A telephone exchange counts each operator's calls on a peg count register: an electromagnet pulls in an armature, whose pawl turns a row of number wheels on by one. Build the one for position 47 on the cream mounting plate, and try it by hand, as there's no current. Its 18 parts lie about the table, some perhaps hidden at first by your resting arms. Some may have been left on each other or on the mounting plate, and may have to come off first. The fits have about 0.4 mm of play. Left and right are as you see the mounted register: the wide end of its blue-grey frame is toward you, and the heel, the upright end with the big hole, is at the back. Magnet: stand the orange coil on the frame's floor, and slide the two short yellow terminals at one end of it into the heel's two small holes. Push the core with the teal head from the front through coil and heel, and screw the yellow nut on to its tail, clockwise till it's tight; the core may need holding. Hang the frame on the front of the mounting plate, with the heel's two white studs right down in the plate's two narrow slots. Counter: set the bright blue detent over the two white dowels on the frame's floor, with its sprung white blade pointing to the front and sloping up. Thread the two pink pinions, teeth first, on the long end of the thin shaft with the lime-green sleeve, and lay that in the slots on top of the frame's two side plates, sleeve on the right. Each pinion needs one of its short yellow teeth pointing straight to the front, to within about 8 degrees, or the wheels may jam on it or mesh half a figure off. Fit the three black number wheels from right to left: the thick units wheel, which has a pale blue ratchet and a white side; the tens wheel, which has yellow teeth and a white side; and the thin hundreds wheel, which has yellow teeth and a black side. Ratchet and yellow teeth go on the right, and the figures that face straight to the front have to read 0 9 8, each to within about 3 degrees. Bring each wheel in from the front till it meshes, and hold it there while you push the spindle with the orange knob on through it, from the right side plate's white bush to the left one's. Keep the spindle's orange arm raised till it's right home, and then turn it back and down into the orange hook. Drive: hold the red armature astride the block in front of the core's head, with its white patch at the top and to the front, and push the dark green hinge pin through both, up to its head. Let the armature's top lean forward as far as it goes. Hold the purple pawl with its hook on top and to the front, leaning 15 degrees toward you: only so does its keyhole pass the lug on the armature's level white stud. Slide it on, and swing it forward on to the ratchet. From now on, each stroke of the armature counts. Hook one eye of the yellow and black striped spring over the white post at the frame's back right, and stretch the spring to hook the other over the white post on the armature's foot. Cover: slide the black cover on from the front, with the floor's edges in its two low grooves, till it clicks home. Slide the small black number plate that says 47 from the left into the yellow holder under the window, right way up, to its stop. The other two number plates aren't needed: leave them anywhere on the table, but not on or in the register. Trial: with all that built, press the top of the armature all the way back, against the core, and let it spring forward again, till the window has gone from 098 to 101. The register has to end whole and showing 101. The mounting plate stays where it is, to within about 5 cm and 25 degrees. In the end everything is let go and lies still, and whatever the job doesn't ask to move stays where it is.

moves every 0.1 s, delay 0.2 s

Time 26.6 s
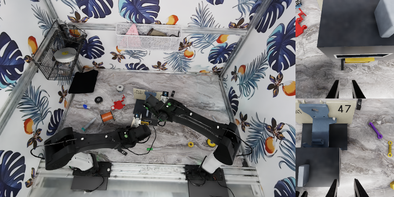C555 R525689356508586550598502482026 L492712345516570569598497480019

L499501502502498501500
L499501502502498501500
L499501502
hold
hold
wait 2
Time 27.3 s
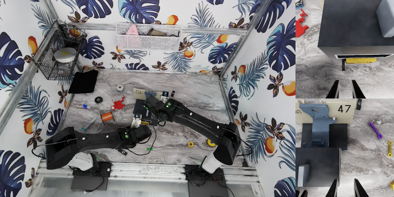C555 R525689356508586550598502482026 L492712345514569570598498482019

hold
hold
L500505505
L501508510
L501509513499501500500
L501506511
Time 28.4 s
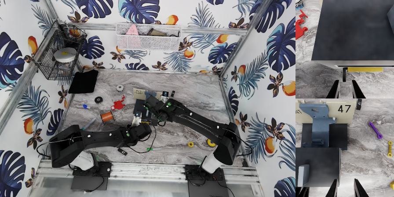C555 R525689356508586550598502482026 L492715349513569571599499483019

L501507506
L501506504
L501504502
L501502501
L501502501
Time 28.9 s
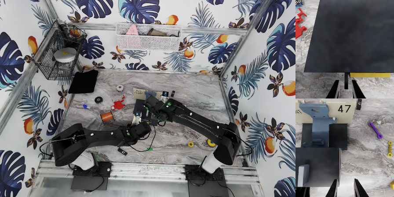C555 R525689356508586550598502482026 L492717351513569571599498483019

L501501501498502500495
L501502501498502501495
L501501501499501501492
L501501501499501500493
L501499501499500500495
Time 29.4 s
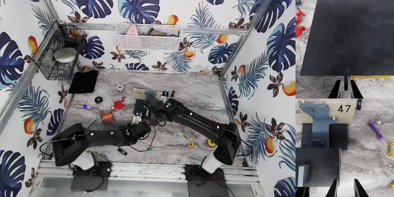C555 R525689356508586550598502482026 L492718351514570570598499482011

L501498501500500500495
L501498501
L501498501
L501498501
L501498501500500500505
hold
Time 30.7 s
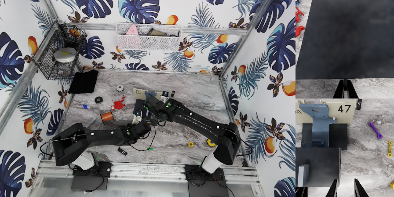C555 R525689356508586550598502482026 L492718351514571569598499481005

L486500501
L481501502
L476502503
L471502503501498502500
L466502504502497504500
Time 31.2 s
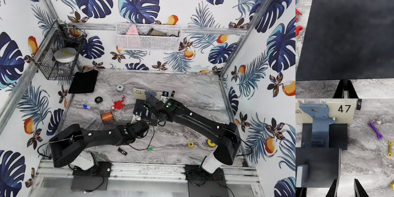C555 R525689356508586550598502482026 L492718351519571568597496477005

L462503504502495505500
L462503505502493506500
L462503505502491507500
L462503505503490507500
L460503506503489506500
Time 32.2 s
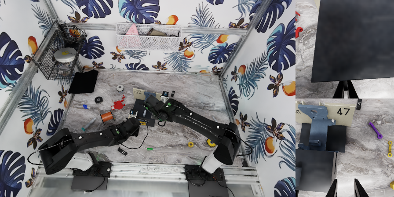C555 R525689356508586550598502482026 L486718352525572565595494471005

L469502505503488506500
L469502505503488506500
L469502505503488506500
L470502505503488506500
L470502505503488506500
L474502504503489505500
L481502503503492504500
L492500502503496503500
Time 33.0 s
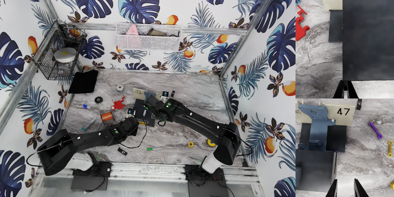C555 R525689356508586550598502482026 L480718353518572567597497478005

hold
L502500501
L503500501
L503500501
L504500501
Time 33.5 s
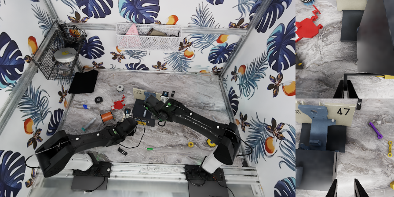C555 R525689356508586550598502482026 L477718353513571569598499482004

L504500501
L504500501
L504500500
L504500500
L504500500
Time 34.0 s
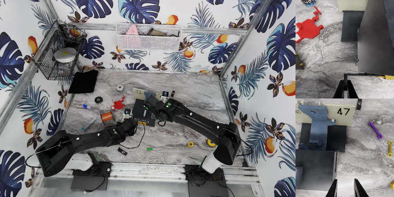C555 R525689356508586550598502482026 L477718353512571570598501482004

R489493498499503499500 L503500501500504498500
R478486496498506497500 L502499503500507497500
R465489498498506498500 L493501501500506497500
R462503497498505496500 L485502499499504497500
R473514497498505493500 L486501497499503497500
R474520499498505493500 L489498489499500495500
R471522502499504494500 L486498481498496495500
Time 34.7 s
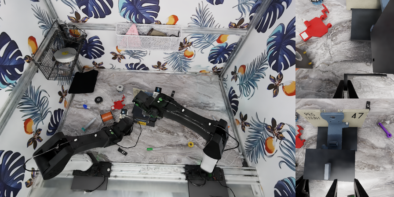C555 R510682357505586550597507478026 L469720355508570571599503486005

R473523502500503495500 L484500478497494495500
R484520501500502494500 L480502472496489496500
R495515500501502494500 L479504467496486496500
R501510501501501495500 L486505472495490496500
R502509501501501495500 L484506471495489496500
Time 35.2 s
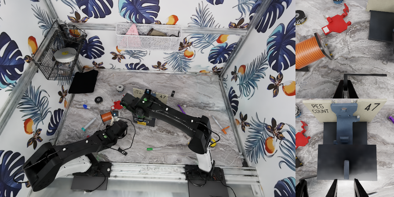C555 R501686357507587548597506476026 L459718349498568574600501502005

R501509501501501495500 L481506469495487496500
R501509501501501495500 L480507468496486495500
R501509500501500495500 L478508470496484495500
R500508500500500496500 L476511476495483496500
R501504500 L476512480494483496500
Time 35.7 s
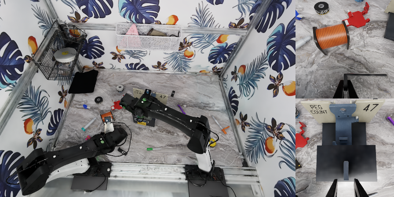C555 R501687357510587549597503475026 L451717341485566574598498522005

R501502500 L477514487494483495500
L478515491495484495500
L477518498495483495500
L479519503495484495500
L479519507496484494500
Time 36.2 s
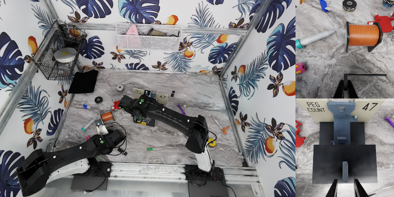C555 R501688357512586549597501475026 L440720340468566568589495546005

L483517509497486494500
L493514507497492493500
L498514505497495494500
L500515504496497494500
L499517502495497494500
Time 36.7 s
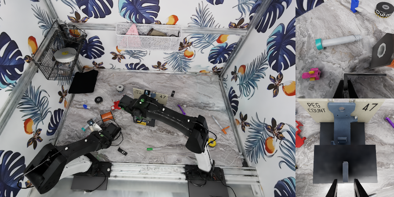C555 R501688357512586549597501475026 L429725343452566558574496567005

L502514501496499494500
L506514500496502494500
L509514499495504494500
L508515497495504495500
L509515497494504495500
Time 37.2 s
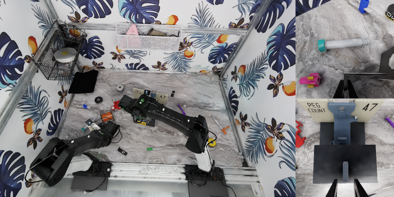C555 R501688357512586549597501475026 L425728344447566554569496572005

L509516496494504495500
L509516496494504495500
L509513496495504494500
L509509497496504494500
L510507498496504494500
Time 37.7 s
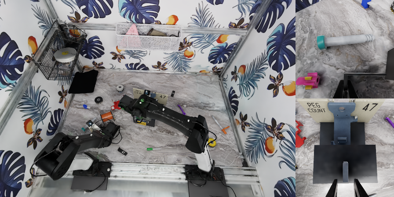C555 R501688357512586549597501475026 L425732343447566552569499572005

L510507498495504494500
L509507497495504494500
L509507497495504494500
L509507497495504494500
L508507497496503495500
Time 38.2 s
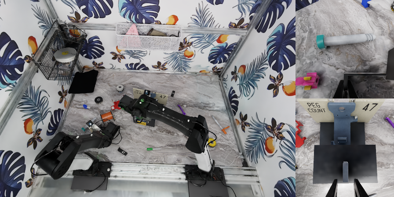C555 R501688357512586549597501475026 L425732344447567553569498572004

L506506497496502496500
L504504498497502497500
L503504498498501498500
L503504498
L502503498
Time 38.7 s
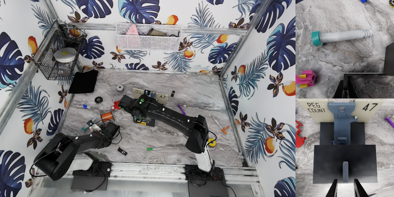C555 R501688357512586549597501475026 L427732344451569553571497570004

L502503498
L502503498
L501503498
L501503498
L501502498
L500503498
L500503498
L501503498
L501502498
L501502498
L501502498
L500503497498500499514
L499503496498500500513
L500501492497499500509
L500499488496499501500
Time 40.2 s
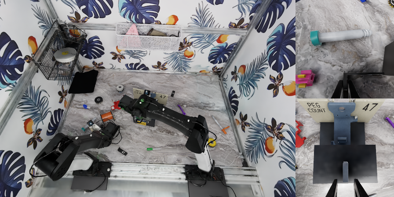C555 R501688357512586549597501475026 L427732344452569553571495570016

L500497486496499502500
L500494486497498502500
L501491485497498502500
L501487485498498503500
L503479488499500503500
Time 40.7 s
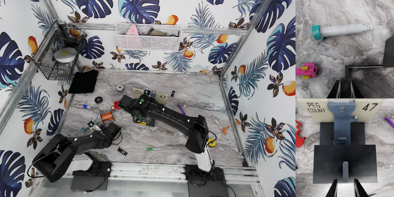C555 R501688357512586549597501475026 L429733340452572550571499570017

L504473491500502504500
L503462498502505500483
L501454503503508497483
L499455505504509497500
L499459508504509498500
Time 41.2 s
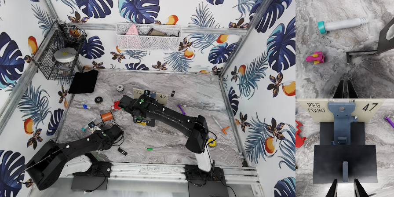C555 R501688357512586549597501475026 L433724336459575551575496566000

L501465509504509498500
L503465513505508496500
L505462517508508494500
L508463521510507493500
L511466524512507493500
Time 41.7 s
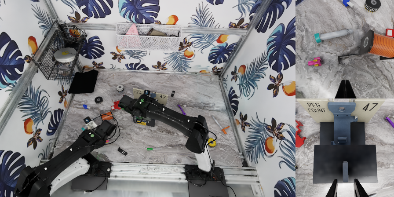C555 R501688357512586549597501475026 L435712339472577558580485559000

L513468526512507492500
L514466529514507491500
L519463537518507488500
L524463544520509486500
L522466541519507488500
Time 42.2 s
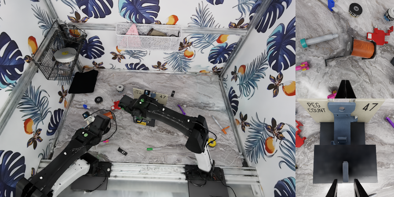C555 R501688357512586549597501475026 L439705344487576564581471551000

L524468545519508488500
L527468548520509487500
L523468544519507488500
L525469545520508487500
L528469547520509486500
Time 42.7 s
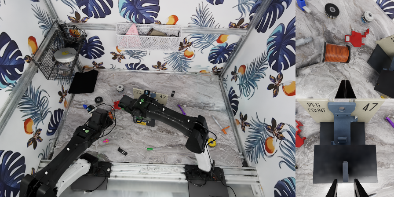C555 R501688357512586549597501475026 L448702356506571571580454539000

L523470542519507489500
L524471543519508488500
R499500501501500501500 L525470545520509487500
L518470538518506490500
R500504504 L520470539519506490500
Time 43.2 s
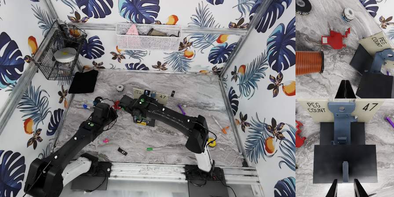C555 R501688357512586549597501475026 L458702367524563574575440527000

R501508506 L522467541520507488500
R503511507 L524469547520508487500
R504512508 L525468548520508486500
R504512509 L526462549522507485500
R504512510 L526459550523507484500
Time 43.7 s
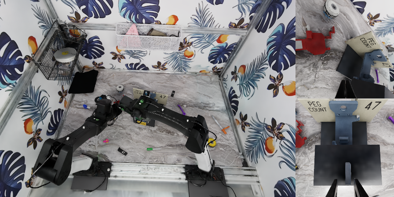C555 R500691358511586550597502475026 L467705376539556573569430517000

R504511509500499499500 L525461549523506485500
R504512508 L524465547522506485500
R504508506 L524468545522505486500
R505507504 L525471543522505486500
R504503503499500499474 L524478540520504488500
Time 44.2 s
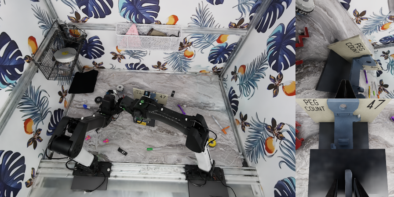C555 R501695361511586550597502475026 L478707389555543572558419504000

R504502502499500499474 L522483535518503490500
R502501503500500501491 L519484530516502492500
R501501503500500501491 L515478524516501493500
R502501503500500501491 L513477522515500494500
R502501503 L510478521513499495500
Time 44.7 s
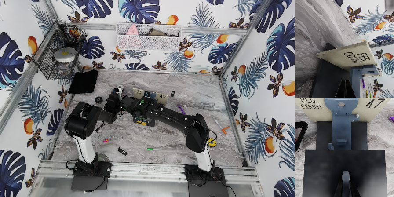C555 R502696360512586549597500476010 L485714397562535570551414498000

R502501502 L509481521512499496500
R501501502 L508483519510499496500
R501501502 L507483518510499497500
R501501502 L506482516510499497500
R501501502 L506480517510498497500
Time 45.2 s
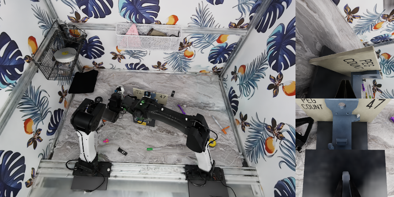C555 R502696360512586549597500476010 L487716401564532570549413496000

R501501502 L505479518510498498500
R501501502 L504479519510498498500
R501501502 L503479517509498498500
R501501502 L502481514508498498500
R501501502 L501482511508498499500
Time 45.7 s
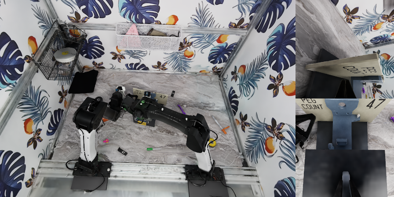C555 R502696361512586549597500476010 L489716404564530570548412494000

R501501502 L501483511508498499500
R501501502 L501483510508498499500
R501501502 L501483510508498499500
R501501502 L500484509507498499500
R501501502 L500488507506498499500
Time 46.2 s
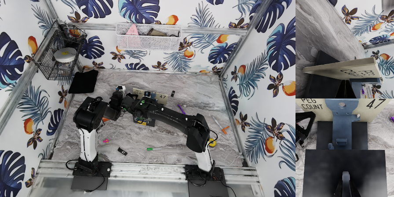C555 R502696361512586549597500476010 L489714405565529571547412493000

R501501502 L500492505504498500500
R501501502 L499496503
R501501502
R501501502
R501501502
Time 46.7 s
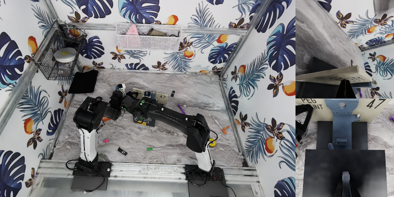C555 R502696361512586549597500476010 L489711406564524573546412489000

R501501502
R500501499
R499501496
R498501494
R498501492
R498501490
R497501489
R498501488500500500491
R497500487
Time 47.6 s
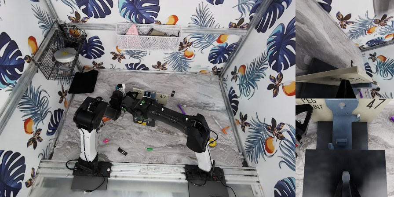C555 R502696360511586550597501476010 L489711406564524573547412489000

R498501487
R498501487
R498501487
R498501488
R498501488
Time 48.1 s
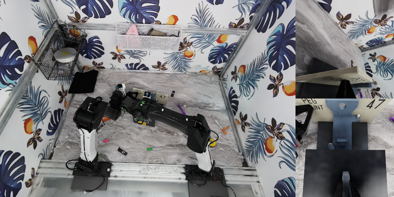C555 R502696360511586550597501477010 L489711406564524573547412489000

R498501487
R498500488
R498500489
R498500490
R498500490
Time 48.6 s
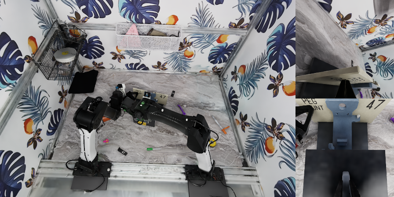C555 R502696360512585551597501476010 L489711406564525573547412489000

R498500489
R498500489
R498500489
R498500490
R498500490
R498500489
R498500489
R497501487496500501491
R497502485495499500491
R496503484494498500491
R496503482493498500491
R496503482493498500491
R496503482493498500491
R496503483493498500491
R496503483493498500491
R496503482493498500491
R496503482493498500491
R496503482493498500491
R496503482493498500491
R496503483493498500491
R496503482493498500491
R496503482493498500491
R496503482493498500491
R496503482493498500491
R494507478490497501491
R492511473487495501491
R491514469485494501491
R491518466483493501491
R491517467483493501491
R491517467484493501491
R492516468484494501491
R492516469484494501491
R493513474488495501491
R495509479492497500491
R496506483494498500491
R497503486497499500491
R497504486497499500491
R497504486496499500491
R497504486496499500491
R497504486496499501491
R497504486496499500491
R497504486496499500491
R497504486496499500491
R497504486496499501491
R497504486496499501491
R497504486496499500491
R497504486496499500491
R497504486496499500491
R497504486496499500491
R498503489497499500491 L494498486500501503500
R499503493497499500491 L487496473500502506500
R499503492497499500491 L488496474500502506500
R499502495 L486495470502504511500
R500502497498499500491 L483500467502506517500
R500502497 L480506459500508521500
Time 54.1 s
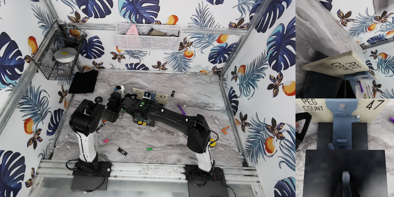C555 R502696360512585552597501476010 L487708400563526573551415486000

R500502497 L481505459501509523500
R499502497 L483507459501509523500
R500502497 L482512458499509524500
R500502497 L481514457499508524500
R499502497 L480514458499508524500
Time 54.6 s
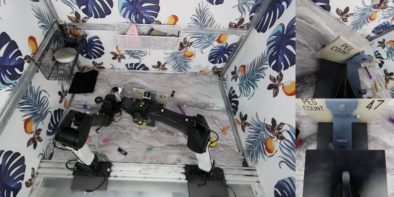C555 R502696360512585552597501476010 L480705387561537570569431476000

R500502497 L480515458499507525500
R500502497 L480515458499506525500
R499502497 L481516456500505525500
R500502497 L482518454501504525500
R499502497 L484520452502502525500
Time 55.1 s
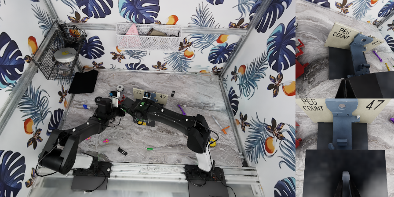C555 R502696360512585552597501476010 L473702374556548568582453466000

R500502497 L485521452503500525500
R500502497 L486522453505496522500
R500502497 L487522455507493520500
R500502497 L493520458511490515500
R500502497 L498515462514487510500
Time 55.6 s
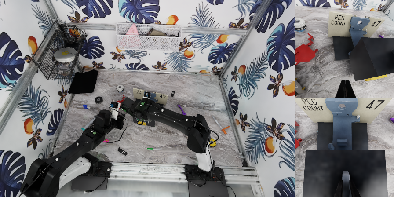C555 R502696360512585552597501476010 L472703355547550572588478458000

R500502497 L505514470514486505500
R500502497 L508511479514485500500
R500502497 L501507492512484498500
R500502497 L501504498511486495500
R500502497 L504501501510488493500
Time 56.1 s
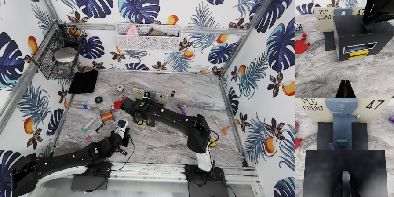C555 R502696360512585552597501476010 L481709338544543579588494454000

R500502497 L508502501509490493500
R500502497 L510504501508491494500
R500502497 L508501504509490492540
R500502497 L509497506510490491540
R500502497 L511495507510489490540
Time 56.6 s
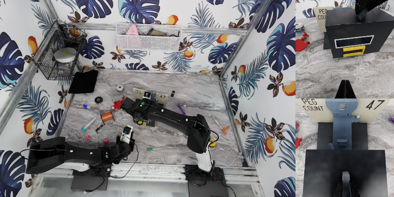C555 R502696360512585552597501476010 L485714337537536586592499461015

R500502497 L513493508511489490527
R500502497 L516494509511490490519
R500502497 L515498509510491492506
R500502497 L512500511509492494500
R500502497 L510499512507494495500
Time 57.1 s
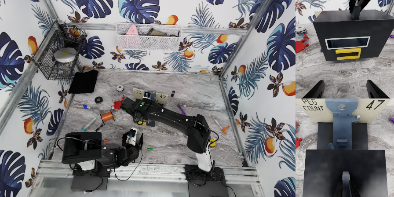C555 R502696360512585552597501476010 L492718340530526592595499469066

R500502497 L506499511506495497500
R500502497 L501499511504496499500
R500502497 L496500512503497500500
R500502497 L494502512501497501500
R500502497 L495504511
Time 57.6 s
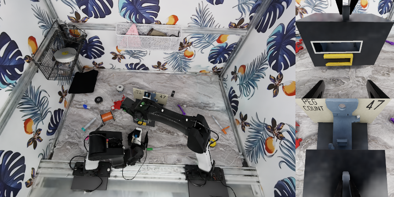C555 R502696360512585552597501476010 L497718343528518594596496472066

R500502497 L498505510
R500502497 L498507508499500503500
R500502497 L497508505499500504500
R500502497 L496507502499500504500
R500502497 L495507501499500503500
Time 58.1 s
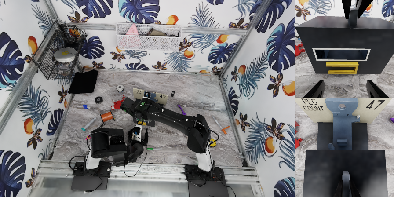C555 R502696360512585552597501476010 L497718347526518595597496475066

R500502497 L495507501499500503500
R500502497 L495507501499500503500
R500502497 L495507501499500503500
R500502497 L495507501499500503500
R500502497 L495506500
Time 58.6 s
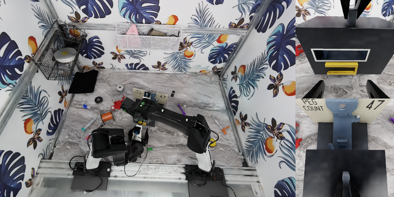C555 R502696360512585552597501476010 L497718347526518595597497474066

R500502497 L496504500
R500502497 L497503499
R500502497 L498502500
R500502497
R500502497
